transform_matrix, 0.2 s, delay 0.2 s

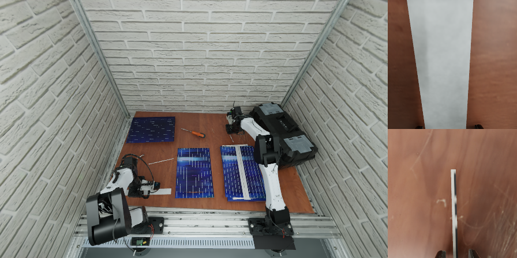R 572 -192 22, 39 9 -92, 22 -98 0, 21. L 153 348 14, -2 0 -100, -100 -4 2, 41. Camera -122 63 878, 64 0 -77, 1 -100 0
right matrix: 0.895 0.218 0.389 0.572 0.200 -0.976 0.087 -0.192 0.398 -0.001 -0.917 0.022; gripper: 0.021
left matrix: 0.039 -0.999 -0.016 0.153 -0.999 -0.039 -0.003 0.348 0.003 0.016 -1.000 0.014; gripper: 0.041

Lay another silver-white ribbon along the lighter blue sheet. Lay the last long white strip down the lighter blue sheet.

right matrix: 0.905 0.219 0.366 0.567 0.202 -0.976 0.083 -0.194 0.375 -0.002 -0.927 0.008; gripper: 0.020
left matrix: 0.041 -0.999 -0.014 0.154 -0.999 -0.041 -0.002 0.348 0.001 0.014 -1.000 0.008; gripper: 0.042
